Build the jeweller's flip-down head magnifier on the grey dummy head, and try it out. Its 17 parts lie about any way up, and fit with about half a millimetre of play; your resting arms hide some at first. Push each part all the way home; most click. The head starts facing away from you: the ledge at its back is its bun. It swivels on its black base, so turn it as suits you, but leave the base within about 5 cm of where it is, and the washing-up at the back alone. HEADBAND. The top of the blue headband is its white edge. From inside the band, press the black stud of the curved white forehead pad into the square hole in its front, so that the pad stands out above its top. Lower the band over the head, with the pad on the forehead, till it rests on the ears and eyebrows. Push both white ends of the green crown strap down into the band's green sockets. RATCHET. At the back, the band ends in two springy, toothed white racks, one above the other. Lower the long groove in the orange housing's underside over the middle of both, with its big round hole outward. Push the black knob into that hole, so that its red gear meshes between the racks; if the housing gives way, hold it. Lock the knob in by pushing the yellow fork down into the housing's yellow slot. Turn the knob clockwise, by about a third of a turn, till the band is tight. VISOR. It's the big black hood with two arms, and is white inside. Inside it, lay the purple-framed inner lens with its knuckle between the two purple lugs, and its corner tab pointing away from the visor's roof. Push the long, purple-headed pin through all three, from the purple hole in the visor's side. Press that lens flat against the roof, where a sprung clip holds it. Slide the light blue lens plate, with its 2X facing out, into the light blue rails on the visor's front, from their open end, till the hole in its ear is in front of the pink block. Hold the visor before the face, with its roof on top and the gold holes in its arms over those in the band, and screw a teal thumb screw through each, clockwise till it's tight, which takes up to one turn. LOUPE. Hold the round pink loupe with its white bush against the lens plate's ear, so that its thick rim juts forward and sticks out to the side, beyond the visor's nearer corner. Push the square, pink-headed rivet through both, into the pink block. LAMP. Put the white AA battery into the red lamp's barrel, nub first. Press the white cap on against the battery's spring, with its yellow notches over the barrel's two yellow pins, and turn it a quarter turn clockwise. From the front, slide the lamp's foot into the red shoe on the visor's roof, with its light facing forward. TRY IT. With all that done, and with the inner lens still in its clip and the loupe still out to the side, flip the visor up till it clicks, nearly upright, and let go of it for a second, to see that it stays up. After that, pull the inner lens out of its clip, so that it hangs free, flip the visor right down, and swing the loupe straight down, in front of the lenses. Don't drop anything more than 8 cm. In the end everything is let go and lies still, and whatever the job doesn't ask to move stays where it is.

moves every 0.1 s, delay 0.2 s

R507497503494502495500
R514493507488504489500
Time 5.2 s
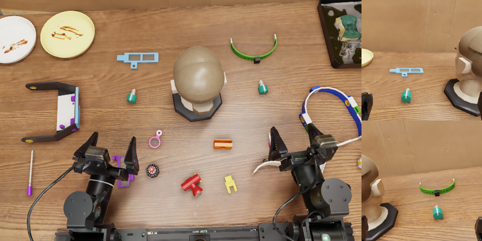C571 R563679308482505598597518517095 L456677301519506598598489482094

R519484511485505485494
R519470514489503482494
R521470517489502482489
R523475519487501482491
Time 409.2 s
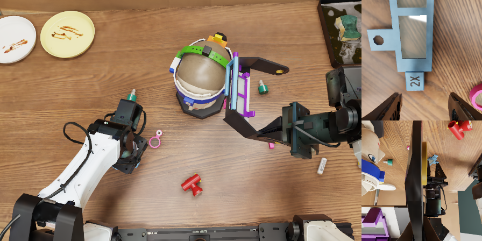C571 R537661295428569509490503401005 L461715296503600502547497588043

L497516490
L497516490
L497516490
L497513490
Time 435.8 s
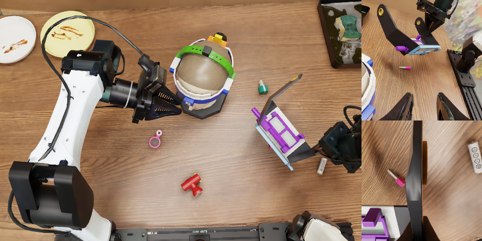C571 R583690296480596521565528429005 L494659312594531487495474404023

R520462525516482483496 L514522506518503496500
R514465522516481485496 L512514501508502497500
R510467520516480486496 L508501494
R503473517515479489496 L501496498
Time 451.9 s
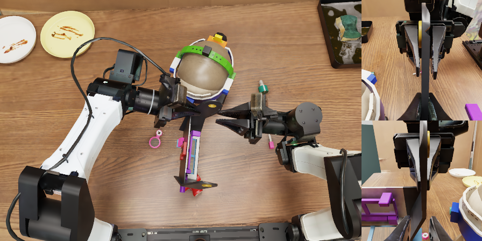C571 R517674312401495511511503599019 L506669313595530490490497401005

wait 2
R507498502499504500500 L500486503498499504496
R514497504497507501500 L500472506497497507496
R517497505496510501500 L501461512499496508496
R517500511494514501500 L500465513499493513496
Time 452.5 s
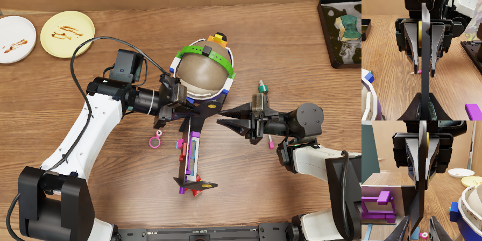C571 R518673312401495513512503599019 L505668312594531489490493401005

R517501516492519501500 L499474510495490517496
R518504521492523500509 L497484508493487521496
R520507524493525499509 L495489507493486522496
R522511527495526498509 L492493507493484522496
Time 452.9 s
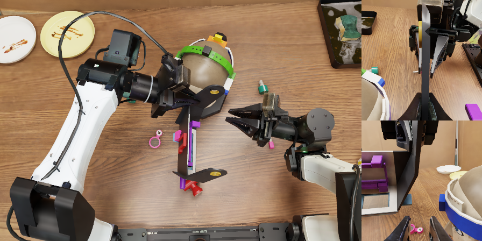C571 R523673314403496526525511596021 L505657315591541493498487401005

R523514529495526496505 L489494508494482522496
R525519530494527495507 L487496508494481522496
R526520530496527494506 L486496508495480522496
R528523529495526492508 L484497509496479521496
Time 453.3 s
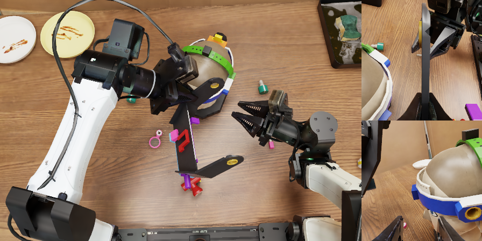C571 R529677320412502547547520586032 L503655316581558499516477404005

R529527529494526491505 L482498510496478520496
R531528528494525490507 L480498511497477520496
R531530527494525489505 L479497511498477520496
R532535526492524488507 L478497512499476519496
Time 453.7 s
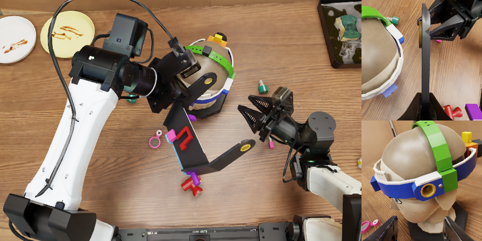C571 R536684327426512566567522571042 L499655318568573508538474411005

R532539525491524487505 L477498513500476519496
R532541524490523486505 L476500514500475518496
R532540524491522485500 L476500515501475518496
R524527520494516488500 L482500512502481514496
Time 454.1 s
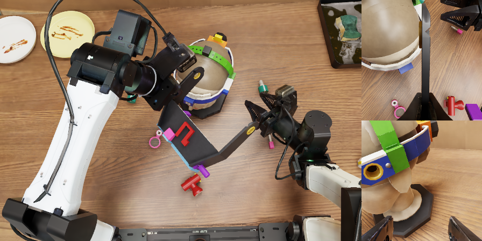C571 R544692332442523578581521554049 L494655319554583516558477421005

R522524521495515488500 L482501514502481514496
R522525523495515486500 L480504515501480515496
R516522520496511488500 L483503514501484513496
R517526519495512487500 L484511517500483514496
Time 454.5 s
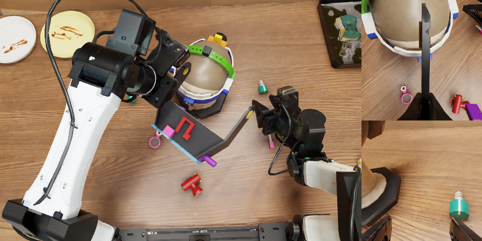C571 R553704337463538585593515534052 L489656322537590524576485437005

R517527519495512487500 L484517519498484515496
R515524518496511488500 L486517518498485515496
R511513514498507490500 L486517520499489512496
R505503512501504493500 L487515519501494510496
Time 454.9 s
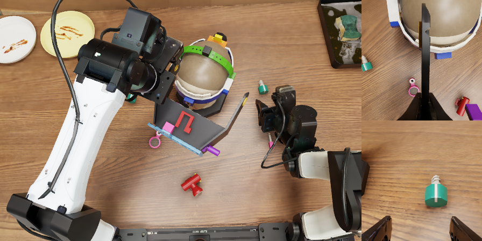C571 R559714340477548585597508522052 L485659325524594526586491450005

R501500511501501495500 L488514519501496508496
R499501509501500496500 L488514519501497507496
R498501509501500497500 L488515517500498507496
R498501508500499497500 L487515516500498507496
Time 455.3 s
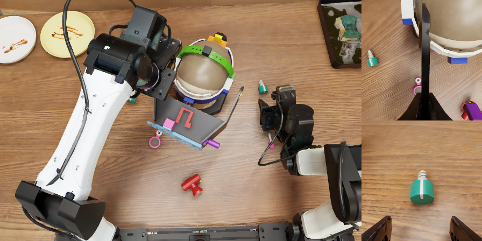C571 R561716341484549585598503517052 L484663328518595525589495455005

R498500506 L487514514500498507496
R499500504 L488514513500499507496
R499502501 L487515513500499507496
R500502500 L487516513499499507496
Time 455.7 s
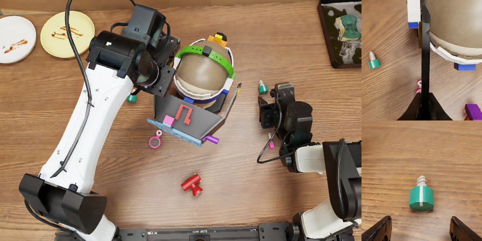C571 R561715343484549586598501517052 L483665330517595525590495457005

L488515510499500508496
L489513508499500508496
L490511507500500507496
L490510507500500507496
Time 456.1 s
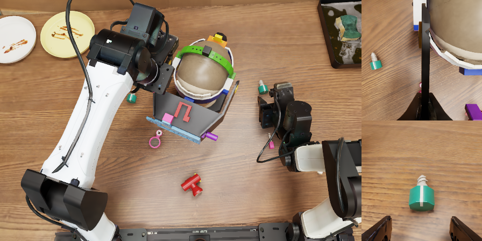C571 R561716343484550585598500518052 L482667332517595525590495458005

L490510507500500507496
L490510506500500507496
L492509505500500506496
L494506504500500504496
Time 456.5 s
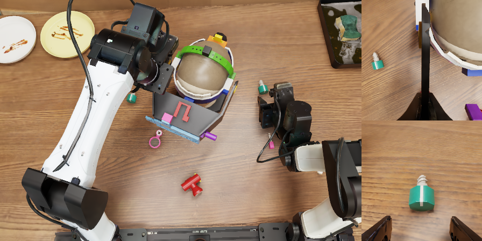C571 R561716343484550585598500518052 L482667332516596525591496458005

L496503502
L498501501
hold
hold
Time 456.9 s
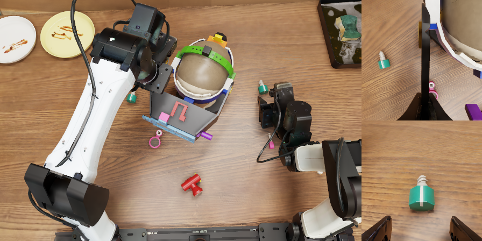C571 R561716343484550585598500518052 L480669334511596525591501458005

hold
R498504507
R497508514
R497510516500501500500
R497508514
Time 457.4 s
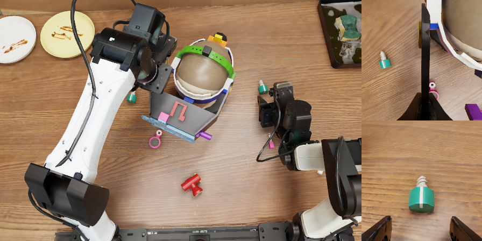C571 R561717344484550585598500518052 L480669334510596525591501458005

R497505512
R497504510
R497504509
R497504508
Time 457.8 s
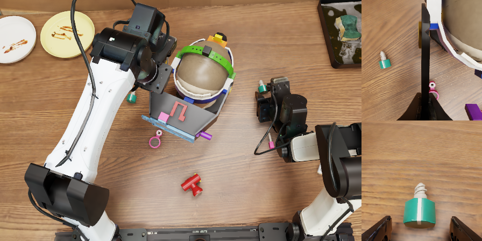C571 R560719349484550585598500518052 L480669334510596525591501458005

R498505508
R498504507
R498503504
R498501502
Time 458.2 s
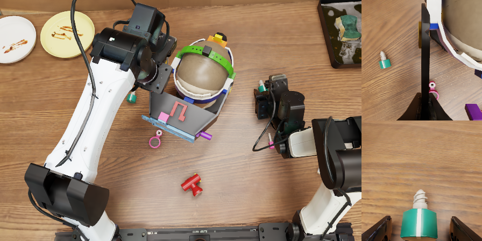C571 R559721352484550585598500518052 L480669334510596525591501458005

R498500501
hold
hold
hold
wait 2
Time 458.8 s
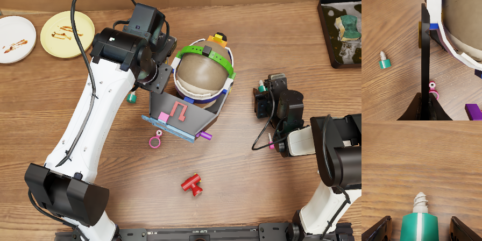C571 R559721353484550585598500518052 L480669334510596525591501458005

hold
hold
R500501500500501500460
R500501500500501500460
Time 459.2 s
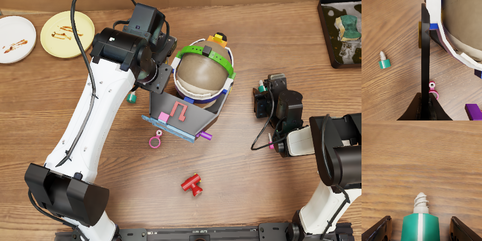C571 R559721353485550585598500517052 L480669334511596525591501458005

R500501500500500500470
R500501499500500500474
R500501499500500500474
R500500499500500500474
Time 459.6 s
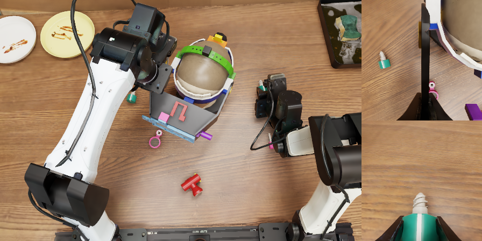C571 R559721353486550586599500517028 L480669334511596524591501458005

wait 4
R499483498501498498490
R497466497502496496490
R494460496506490492490
R490457498513485488490
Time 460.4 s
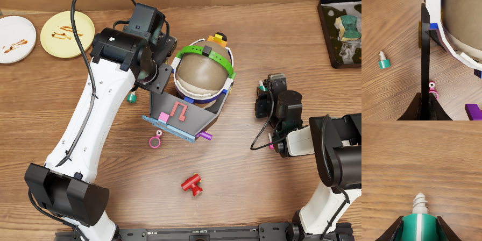C571 R559721353486550585599500517028 L480669334511596524591501458005

R488469493513482484490
R487477488511481482490
R486478486512480481490
R485476486513480481490
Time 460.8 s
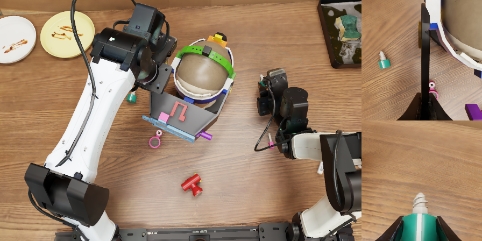C571 R557710352482545587596488526028 L480669334511596524591501458005

R485476485514480480490
R485477484514480480490
R485478484515480480490
R485479483515481480490
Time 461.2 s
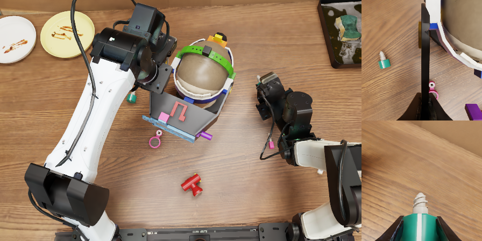C571 R555705349475539589588470538028 L480669334511596524591501458005

R486480482515482480490
R486480482516482480490
R486479482517482480490
R486481481516483480490
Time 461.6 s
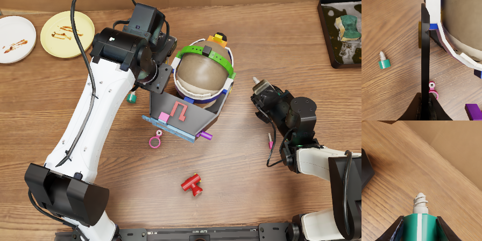C571 R551699346466531589571447546028 L480669334511596525591501458005

R487482479517484480490
R487481479518484480490
R487483479518484480490
R487484479518485480490
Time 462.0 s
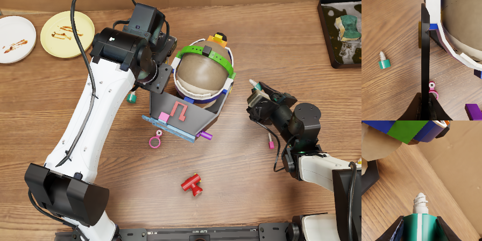C571 R547693341458524588553428545028 L480669334511596525591501458005

R488484478518486480490
R488485478518486480490
R488485477519486480490
R488486477520487481490
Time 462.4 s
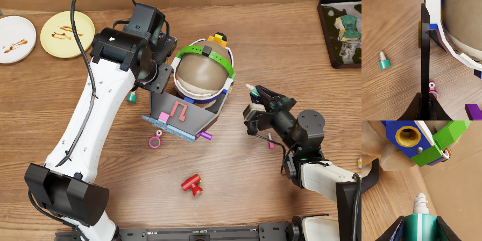C571 R544688337451517585533413537028 L480669334511596525591501458005

R491491482514490486490
R494496487508493491490
R496499491504495495490
R498500492502497497490
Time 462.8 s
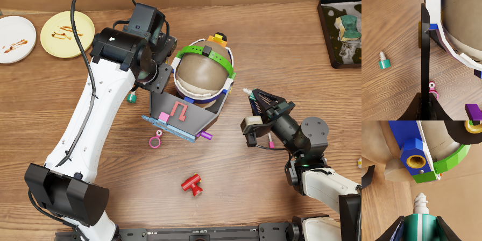C571 R542684332445511582516404524028 L480669334511596525591501458005

R498501492502497498490
R499501493501498498490
R499500495
R500498497
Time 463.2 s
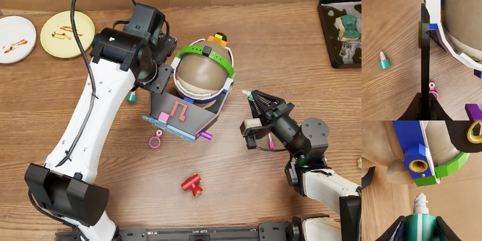C571 R541684331443511581512403522028 L480669334511596525591501458005

hold
R500502499
hold
hold
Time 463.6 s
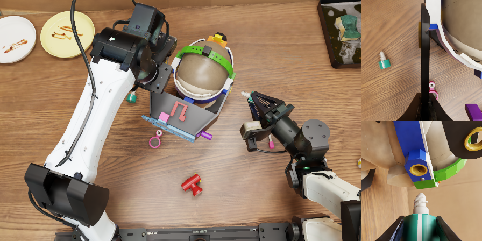C571 R540683330442511581511403521028 L480669334511596525591501458005

hold
L500503500498500500496
L500507500496499500496
L501509500495498500496
L500507500496498500496
L500502501
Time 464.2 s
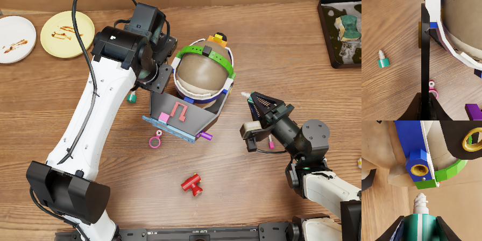C571 R540683330442511581511403521028 L480670333510597523591500458005

hold
hold
hold
hold
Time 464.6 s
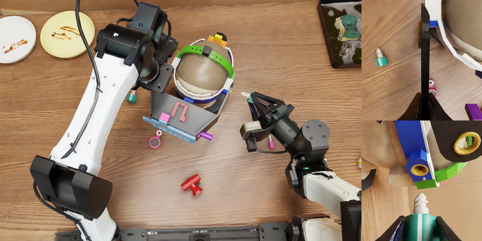C571 R540683330442511581511403521028 L480671334510597520591500458005

hold
hold
hold
hold
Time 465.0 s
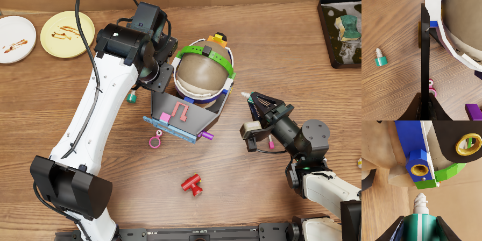C571 R540683330442511581511403521028 L480671334510597520591499458005

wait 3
L500503501
L500505502501501500496
L501508503
L501510503
L500511499
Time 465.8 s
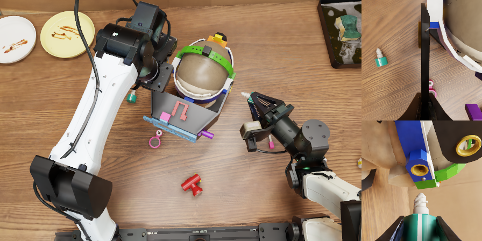C571 R540683330442511581511403521028 L480671334510597520591499459005

L499511498
L499510498
L499510498
L499510497
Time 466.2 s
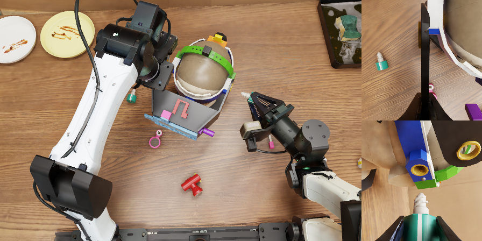C571 R540683330442511581511403521028 L481671335511597522591499459005

L499510497
L499507497
L500503499
hold
hold
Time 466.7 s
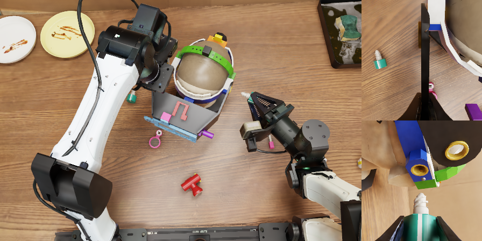C571 R540683330442511581511403521028 L480674335510597520591499459005

hold
hold
hold
hold
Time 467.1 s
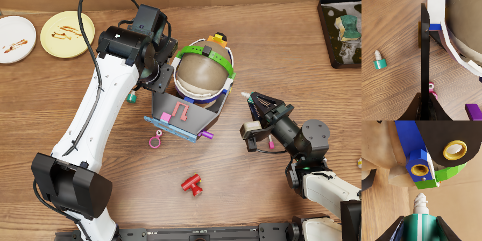C571 R540683330442511581511403521028 L480674335510597520591499459005

L501500501
L502501502
L502502502
L501502502
L501502501
L501502501
L501502501
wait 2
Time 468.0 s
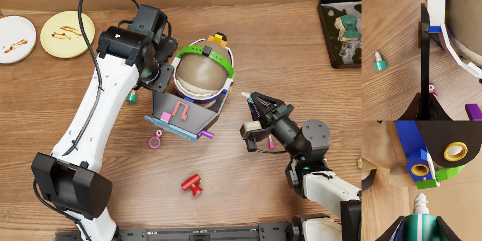C571 R540683330442511581511403521028 L481674335511597521591499459005

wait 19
L501500501
hold
hold
hold
hold
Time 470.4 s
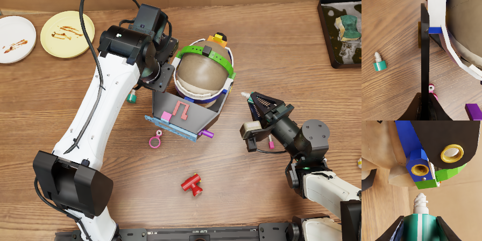C571 R540684330442511581511403521028 L481675336510597520591499459005

hold
L500500500
L501501500
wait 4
L500503499
L501505499
L501506499
L500507498
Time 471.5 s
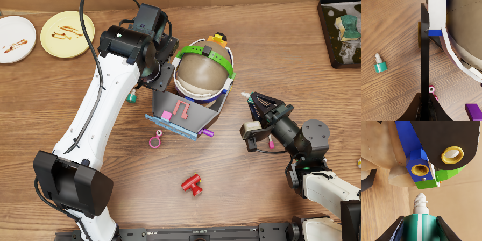C571 R540684330442511581511403521028 L481674336511597521591499459005

L500508497
L500508496497500500496
L500508496497500501496
L500508496497500501496
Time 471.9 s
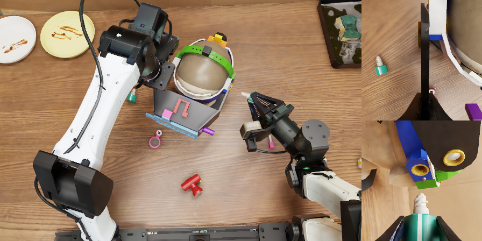C571 R540684330442511581511403521028 L481674337511597523591499459005

L500507496497500501496
L500506496
L500506496
L500506496
L499506496
L499505497
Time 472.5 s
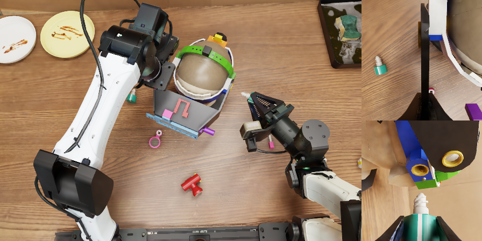C571 R540684330442511581511403521028 L481675337511597522591499459005

L499503498
hold
L500495501
L501495501
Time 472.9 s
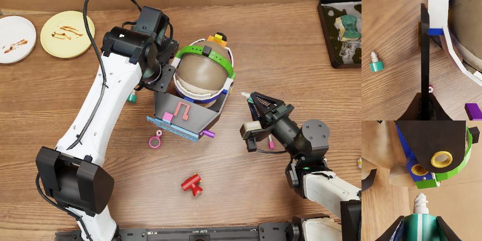C571 R540684330442511581511403521028 L481677336510598519592498460005

L501495501
L501495501
L500495501
L501495501
L501495501
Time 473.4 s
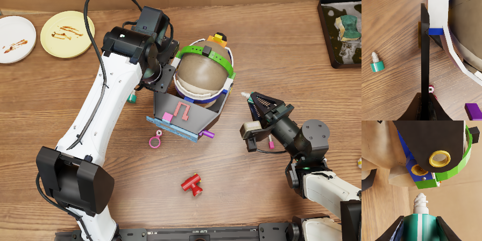C571 R540684330442511581511403521028 L481678336510598519591499459005

L501495501
L500495501
L500495501
L500495501
L500495501
L500495501
L500496501
L500497500
L500497500
L500498500
L500500501
L501502501
L501506503
L502510505
L501510503
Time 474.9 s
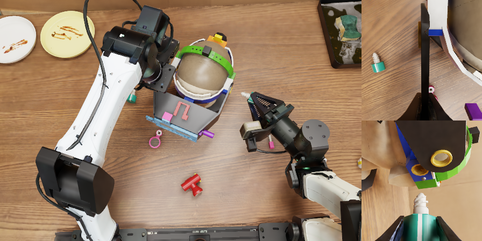C571 R540684330442511581511403521028 L481677336510598520591499459005

L501514502
L501517502497500501496
L501519502497500501496
L501522502496499502496
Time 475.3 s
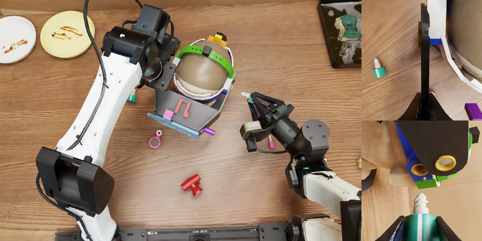C571 R540684330442511581511403521028 L482676338511597522591499458005

L501525502495499502496
L501528502495499502496
L501528501494499502496
L500528499493499502496
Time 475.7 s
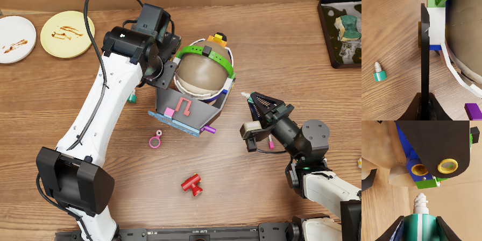C571 R540684330442511581511403521028 L483676339512596525591500458005

L499528498493499502496
L499528498493499502496
L499528497493499502496
L499528497493499502496
L499523497493499502496
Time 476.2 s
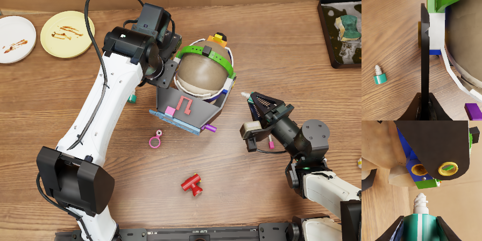C571 R540684330442511581511403521028 L483676340512596526591500458005

L499513499496499501496
L500504500
hold
hold
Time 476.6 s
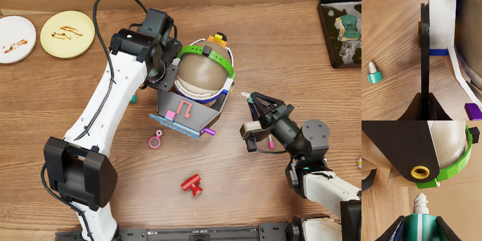C571 R540684330442511581511403521028 L483683340510598520591499458005

L500501501
L500502502
L501502502
L501502501
L500502501
L500502501
L500502502
L500501502
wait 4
